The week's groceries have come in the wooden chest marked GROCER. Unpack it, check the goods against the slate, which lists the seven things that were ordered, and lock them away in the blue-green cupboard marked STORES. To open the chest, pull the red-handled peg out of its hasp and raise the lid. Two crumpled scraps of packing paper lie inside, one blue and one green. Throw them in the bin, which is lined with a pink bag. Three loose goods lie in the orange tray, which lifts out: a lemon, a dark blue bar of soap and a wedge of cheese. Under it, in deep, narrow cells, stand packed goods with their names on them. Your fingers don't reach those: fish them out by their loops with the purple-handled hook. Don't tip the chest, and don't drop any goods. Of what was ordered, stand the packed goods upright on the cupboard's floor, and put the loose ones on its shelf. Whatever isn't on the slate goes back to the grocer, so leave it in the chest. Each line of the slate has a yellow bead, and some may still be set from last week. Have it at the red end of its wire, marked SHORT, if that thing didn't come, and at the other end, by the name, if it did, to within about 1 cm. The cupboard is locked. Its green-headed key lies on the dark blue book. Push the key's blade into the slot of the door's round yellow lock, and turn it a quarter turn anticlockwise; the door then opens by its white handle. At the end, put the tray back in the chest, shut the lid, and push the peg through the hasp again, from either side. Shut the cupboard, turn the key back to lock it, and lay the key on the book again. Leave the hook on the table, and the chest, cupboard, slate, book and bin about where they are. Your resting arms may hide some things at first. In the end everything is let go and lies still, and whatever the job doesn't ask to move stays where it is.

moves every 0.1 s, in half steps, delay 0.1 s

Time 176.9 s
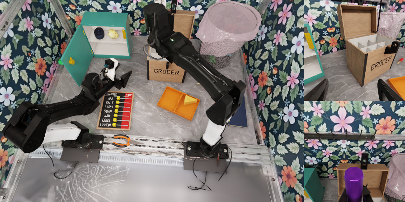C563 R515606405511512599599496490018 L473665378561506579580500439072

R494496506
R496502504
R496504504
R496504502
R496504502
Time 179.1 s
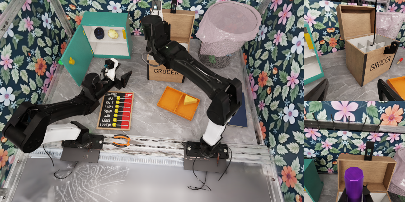C563 R513624407511517598599491491018 L474665378561506579579500439072

R515530487517502515490
R513532489517502515490
R513546489513502509490
R511552491511502509490
R511544491511502509490
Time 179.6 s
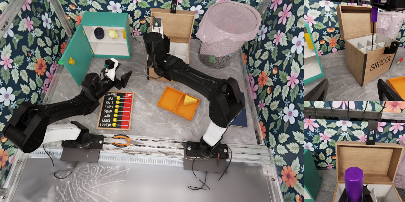C563 R514638406510515598599494491018 L474665378561506579579500439072

R512538493510502507490
R510534493510502507490
R508518496508502506490
R506518498508502506490
R506522500506502504490
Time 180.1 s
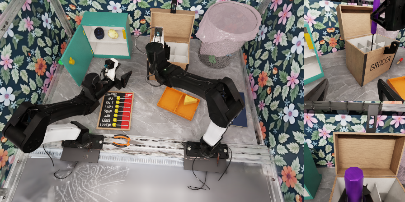C563 R514644406509512599600497491018 L474665378561506579579500439072

R506532498
R506532498
R506526498
R508524498
R508526498
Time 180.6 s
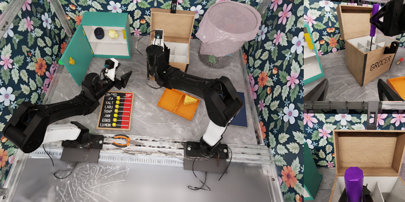C563 R514648406509511599600498491018 L474665378561506579579500439072

R508532498
R508530498
R508524498
R508516498
R508512496
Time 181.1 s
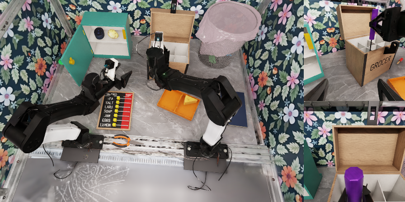C563 R514650406509511599600498491018 L474665378561506579579500439072

R508514496
R508514496
R508512498
R506504500
R504502500
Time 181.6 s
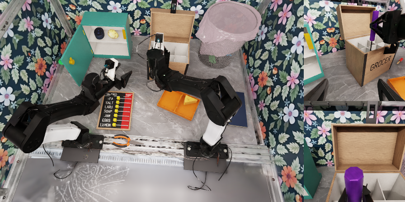C563 R515652405510510599600498490018 L474665378561506579579500439072

R504502500
R502504500
hold
hold
R502502500498500504490
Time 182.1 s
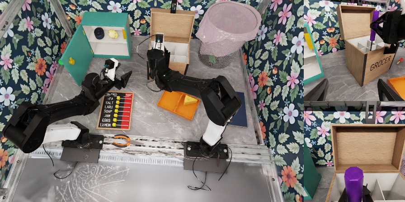C563 R515652405510510599599499490018 L474665378561506579579500439072

R502502500501502510490
R500502500501502516490
R500502500501502520490
R498502498501500518490
R498502498501500514490
R498502500500500508490
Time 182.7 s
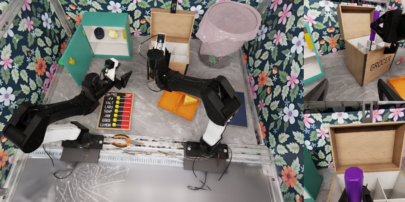C563 R516652405511510599599505488018 L474665378561506579579500439072

R496502500500500508490
R496490500500498506490
R496478500
R496462500
R494444500
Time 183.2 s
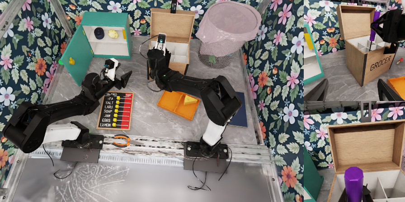C563 R516652406511510599599506488018 L474665378561506579579500439072

R490418499500498502490
R490396499502498502490
R488370495502498500490
R492356493502498498490
R493342490504498496490
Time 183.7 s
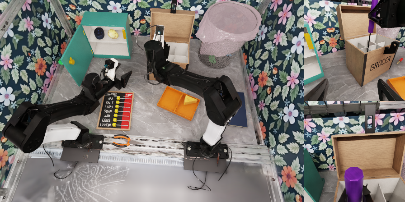C563 R513640408512512599599504488018 L474665378561506579579500439072

R493338484504498494490
R493346482501498490490
R489358481499498488490
R487386483495498486490
R483418489491496485490
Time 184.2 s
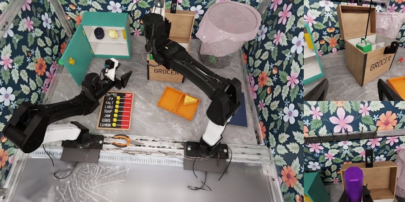C563 R513608408512507599599505488018 L474665378561506579579500439072

R479446489489494485490
R477452485491492487490
R458466476493486488490
R440476468496480492490
R426490462498476494490
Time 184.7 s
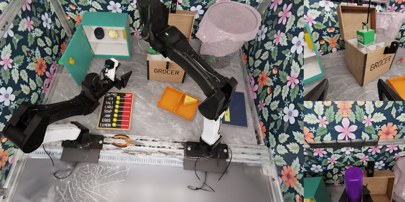C563 R508600407509510599600500491018 L474665378561506579579500439072

R418498465498474496490
R416500467500478498490
R418500469502482500490
R422498469502488502490
R432492470504492504490
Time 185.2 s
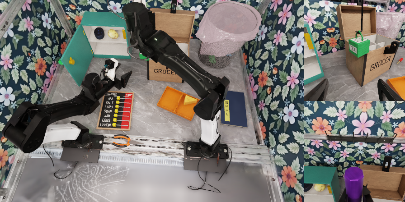C563 R492606402498513599600496502018 L474665378561506579579500439072

R452482475506498506490
R466482476506502506490
R475476480506504508490
R477474479506504508490
R479474481506504508490
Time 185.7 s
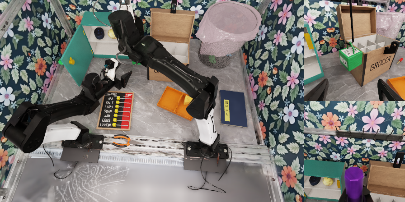C563 R483608400498513599600494503018 L474665378561506579579500439072

R483478481504502508490
R485480483504502508490
R485480483504502508490
R485480483504502508490
R485478481504500508490
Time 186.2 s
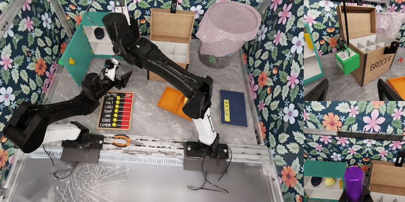C563 R480609399500512599600494501018 L474665378561506579579500439072

R489478483502500508490
R493474484502500508490
R497474486502500508490
R499478486502500506490
R497480486502500506490
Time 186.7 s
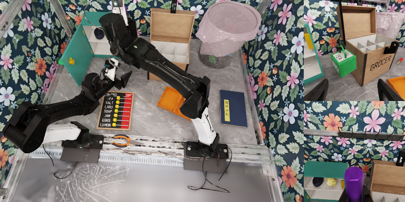C563 R479609399500512599600495501018 L474665378561506579579500439072

R497480486502498506490
R497482488
R500490492
R502490496
R504490496
